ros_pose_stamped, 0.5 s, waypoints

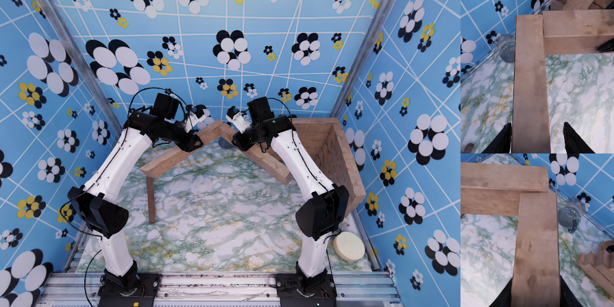R 435 -76 293, 49 47 -74, 71 -70 2, 35. L 422 80 304, 43 -48 -77, -74 -67 1, 54. Camera -118 -59 882, 64 1 -77, 1 -100 -1
right_pose: {position: {x: 0.4346, y: -0.0764, z: 0.2933}, orientation: {x: -0.858, y: -0.365, z: -0.339, w: 0.130}}
right_gripper: {position: 0.0349}
left_pose: {position: {x: 0.4217, y: 0.0805, z: 0.3044}, orientation: {x: 0.860, y: -0.380, z: 0.310, w: 0.142}}
left_gripper: {position: 0.0541}

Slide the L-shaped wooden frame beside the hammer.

right_pose: {position: {x: 0.4344, y: -0.0764, z: 0.2931}, orientation: {x: -0.858, y: -0.364, z: -0.339, w: 0.130}}
right_gripper: {position: 0.0000}
left_pose: {position: {x: 0.4280, y: 0.0809, z: 0.3043}, orientation: {x: 0.861, y: -0.368, z: 0.321, w: 0.138}}
left_gripper: {position: 0.0487}
